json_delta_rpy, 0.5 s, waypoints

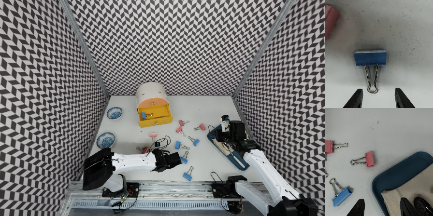R 295 -276 152, 70 7 -71, 10 -99 0, 46. L 139 88 57, 36 4 -93, 16 -99 2, 40. Camera -103 64 880, 63 1 -78, 1 -100 -1

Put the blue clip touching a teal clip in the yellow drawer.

{"right": {"position": {"x": -0.1, "y": 0.0, "z": 0.1}, "rotation": {"roll": 0.0, "pitch": -0.1, "yaw": 0.0}}, "left": {"position": {"x": -2.4, "y": 9.0, "z": -1.4}, "rotation": {"roll": 1.4, "pitch": 1.2, "yaw": 1.1}, "grip": 0.44}}
